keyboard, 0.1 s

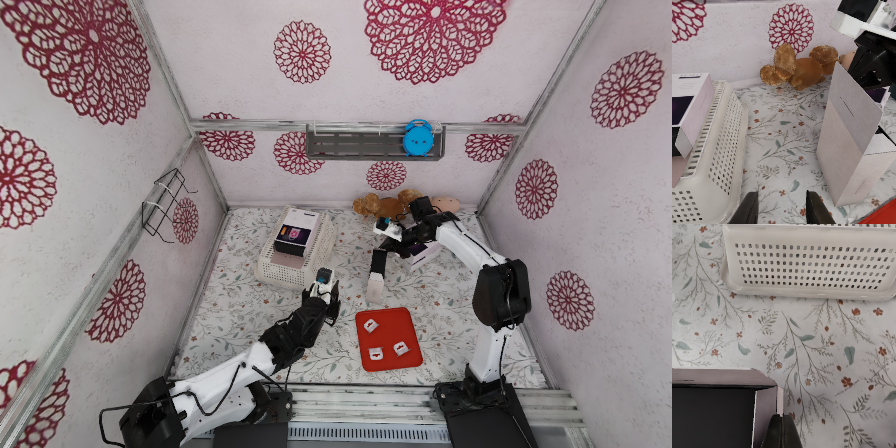R 156 766 543, -70 71 12, 19 2 98, 0. L -15 710 382, 33 27 90, 94 0 -34, 29. Camera 937, 0 76 65, 100 0 0

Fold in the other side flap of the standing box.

R> a1
